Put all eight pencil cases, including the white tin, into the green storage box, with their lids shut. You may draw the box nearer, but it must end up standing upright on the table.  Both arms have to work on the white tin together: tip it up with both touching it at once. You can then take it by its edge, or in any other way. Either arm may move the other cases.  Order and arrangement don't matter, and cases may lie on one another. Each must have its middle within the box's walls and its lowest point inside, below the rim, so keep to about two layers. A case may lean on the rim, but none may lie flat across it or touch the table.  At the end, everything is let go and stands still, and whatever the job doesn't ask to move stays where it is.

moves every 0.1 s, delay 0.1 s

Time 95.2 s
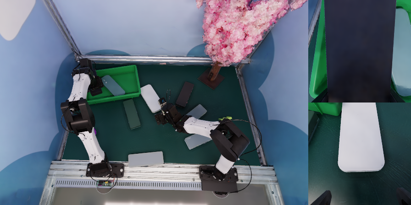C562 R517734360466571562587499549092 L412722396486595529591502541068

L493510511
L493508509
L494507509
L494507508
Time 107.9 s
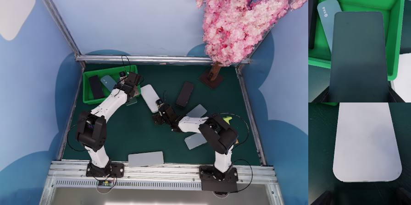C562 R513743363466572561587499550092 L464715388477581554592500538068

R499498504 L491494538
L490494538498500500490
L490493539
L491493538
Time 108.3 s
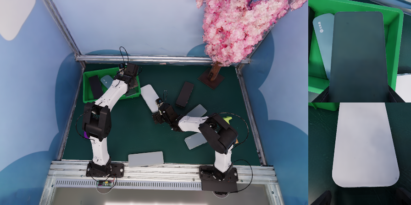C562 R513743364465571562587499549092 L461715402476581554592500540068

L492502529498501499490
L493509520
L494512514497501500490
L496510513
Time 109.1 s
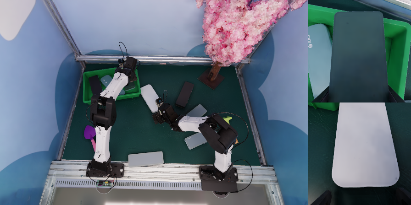C562 R513743364465571562587499549092 L459723415475582551591502541068

L499502505
L499505504
L499508502
L499507501
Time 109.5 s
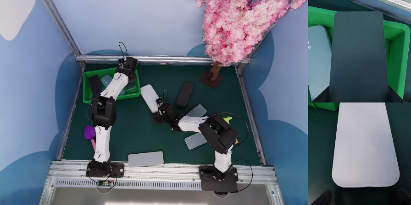C562 R513743364465571562587499549092 L459723416475582552591501541068

L499504501
L499501502
L499501501
L499501501
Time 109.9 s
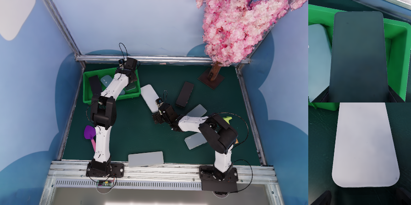C562 R513743364465571562587499549092 L459724416475582552591501541068

hold
hold
hold
hold
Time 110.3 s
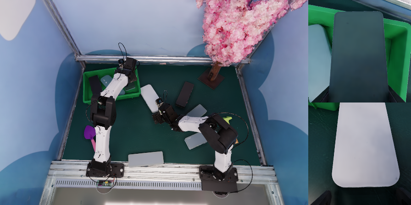C562 R513743364465571562587499549092 L459725416476582552592501540068

hold
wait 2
R498501503 L500506500
R496501507 L500512501
R494501510 L500518501
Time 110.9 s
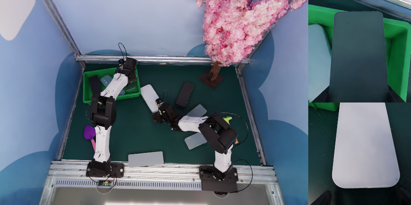C562 R513743365465570562587499549092 L459725416477582552592501540068

R495502511 L500520501
R496503510 L500520502
R496505508 L500518503
R496505508 L500516504
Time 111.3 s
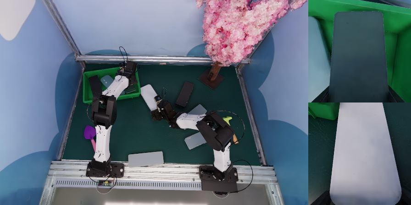C562 R510742370465569563587500549092 L458732415476583551592502540068

R495505509 L500516503
R494505511 L500517503
R494505513 L500518503
R493505513498499498500 L500518503
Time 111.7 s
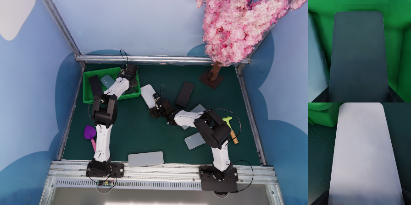C562 R508742374464569563587500549092 L459738416476583551592502540068

R493505513497499498500 L500518503501500499490
R493506512497499498500 L500517503
R493506512497499497500 L500517503
R497507505497499497460 L500514501500500499514
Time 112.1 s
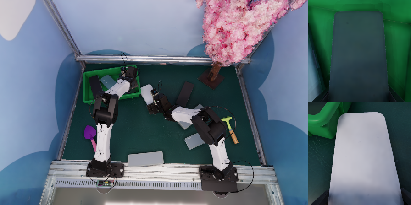C562 R504742381464568563587501549092 L458743417477582552592501540068

R500507500498499497460 L501513498499500499510
R503507495498499497460 L501512496497500499509
R503507495498499497460 L503510496
R503507495498499497460 L503510495497501500500
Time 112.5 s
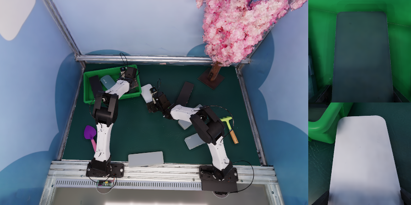C562 R504742383464569564588501548089 L458744418477581554591499540078

R502507495498499497490 L503510495497501500500
R508507486497499497490 L502498495497501500500
R513507477497499497490 L501486495497500500500
R518508470497499497490 L502471494497501500500
R521507467496499497490 L503457494
R519507466496499497490 L503443496500502499500
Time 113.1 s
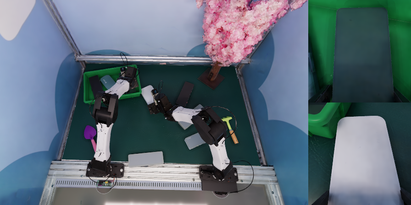C562 R506742379464568564587501549089 L458744416477583551592501540078

R519507464496500496490 L513436493502508497500
R520507461496500496490 L523433488503513495500
R518507465496500497490 L524436489504514495500
R520507463496500497490 L532446486504519494480
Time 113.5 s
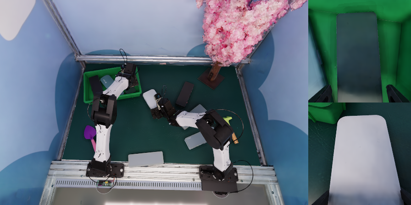C562 R511742371464569562587501549089 L461735414483585549594499534078

R523506461496501497490 L537460481502522493480
R524507459496501496490 L541471476500525492470
R524506461496501496490 L545470478502527491480
R517506473497501497490 L546467480503528490470
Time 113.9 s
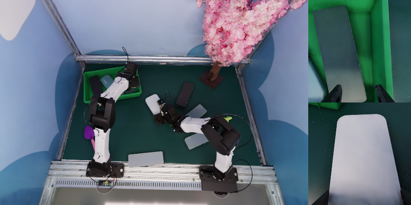C562 R515742361464570561586501550089 L470730408498588548599493515044

R513506482497502497490 L547463481505528490480
R509506489497502497490 L548461483506528489470
R508506490497502497490 L548462481506528489480
R508506490498501497490 L548465481506529488494
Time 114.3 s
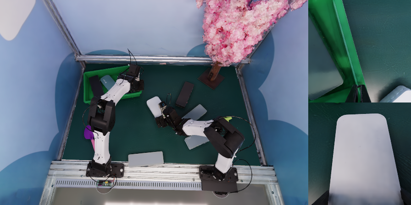C562 R517742358464571561586501550089 L482728401518589543598485491003

R508506490498501497490 L547468480506529488500
R508506490498501497490 L538481484506523490500
R507506492498501497490 L529490489507517492500
R505505495498500498490 L521495494507512494500
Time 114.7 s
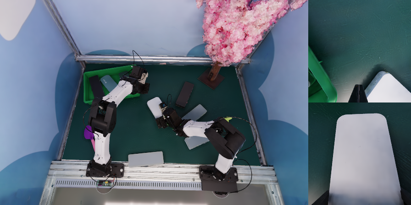C562 R518742357465571561587501549089 L493729395535587535592475469000

R504505496498500498490 L516493499507509494500
R504505497498500498490 L514488504508507495500
R503505498 L511491505507505496500
R503504498 L509494504506504497500
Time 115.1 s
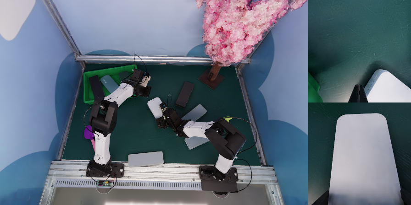C562 R518742356465571561587501549089 L496732393540585533589473462000

R503504498 L508497503505503497500
R503504498 L507499502504502498500
R503504498 L507499502504502498500
R502504498 L507499503504502498500
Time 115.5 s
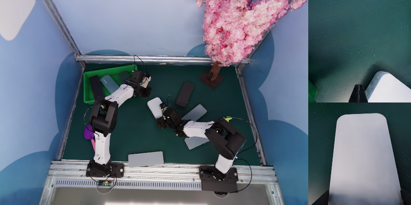C562 R518742356465571561587501549089 L496735393542584534588472461000

R502504498 L507498503504502498500
R502504498 L507496503504502498500
R502504498 L506493502503502498500
R502504498 L507491502503502498500
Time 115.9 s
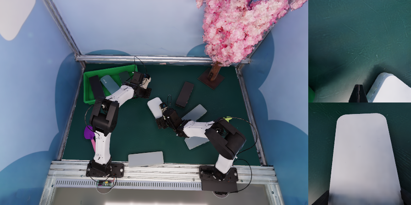C562 R518742356465571561587501549089 L497737393542584534588472461000

R502504498 L506490502503502498500
R502503498 L506490502503502499500
R502503498 L506490502503502499500
R502503498 L506490502503502499500
R502503499 L505490502503502499500
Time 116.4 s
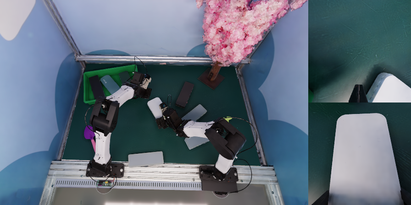C562 R518742356465571561587501549089 L497737393542584534587472460000

R502503498 L503491503503501499500
R502503499 L501491503
R502503499 L501492503
R502503499 L500492502
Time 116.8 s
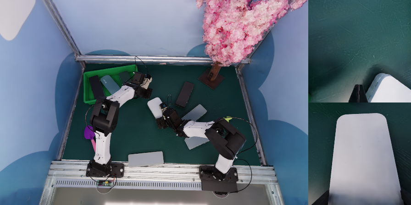C562 R518742356465571561587501549089 L498737393543583534587472459000

R502503498 L500493502
R501503498 L500493502
R501503498 L500493502
R502503499 L500493502
R502503499 L500494502
R502503499 L500495501
R501503498 L500497501
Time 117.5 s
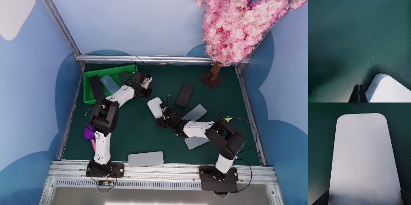C562 R518742356465571561587501549089 L498735393543583535587472458000

R501503498
R501503499
R502503499
R502503499
R501503499
R501503498
R501503498
R501503499
R501503499
R501503499
R501503499 L500508499
R501502499 L500515499
R501503499 L501522498
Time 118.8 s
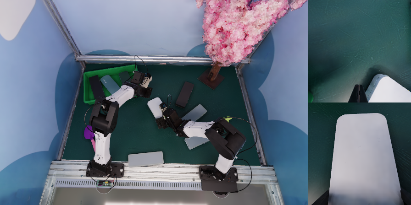C562 R518742356465571561587501549089 L498734394544582536587472458000

R502503499 L500530496
R502503499 L501535491
R501503499 L503537489496500501500
R501503499 L505533486496500501500
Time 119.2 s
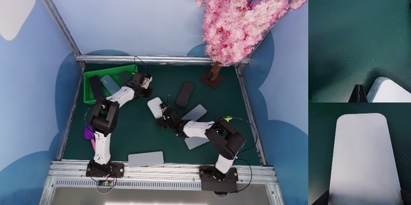C562 R518742356465571561587501549089 L499736394545581539586473457000

R501503499 L505530484496499501500
R500496501498500498490 L502527486496499501500
R499489503497499497490 L499522491496498501500
R498482505491499494490 L497517496497498501500
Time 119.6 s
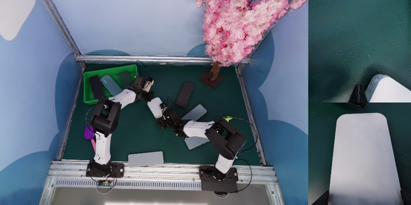C562 R518742356466572560587500549089 L501740391546581537585472456000

R496476506487499493490 L496516497497498501500
R494470508485499492490 L495516497496498502500
R492468510485499493490 L495517497496498502500
R489468513485500494490 L495516498496498502500
